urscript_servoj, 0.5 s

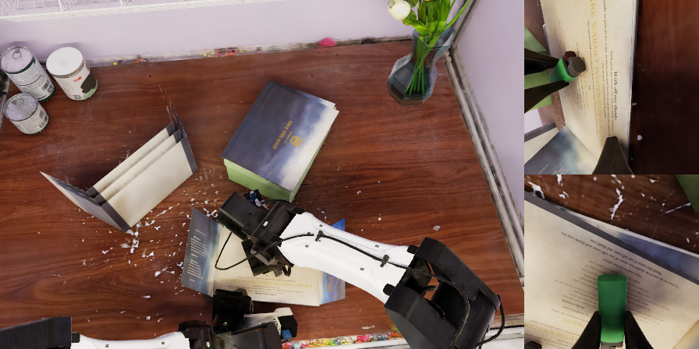R joints 54 112 77 -49 7 32, 239 -10 32, 15 1 -99, 37 -93 5, 23. L joints -78 91 32 -10 -41 28, 163 53 21, 69 -14 -71, -71 8 -70, 0. Camera 9 -6 874, 43 2 -90, 1 -100 -2
servoj([0.9381, 1.9610, 1.3407, -0.8514, 0.1176, 0.5522]) # right
rq_move(192) # right
servoj([-1.3540, 1.5822, 0.5655, -0.1712, -0.7177, 0.4912]) # left
rq_move(255) # left

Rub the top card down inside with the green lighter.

servoj([0.8530, 1.8642, 1.2137, -0.9009, 0.1731, 0.4731]) # right
rq_move(255) # right
servoj([-1.3551, 1.5905, 0.5471, -0.2620, -0.6708, 0.4847]) # left
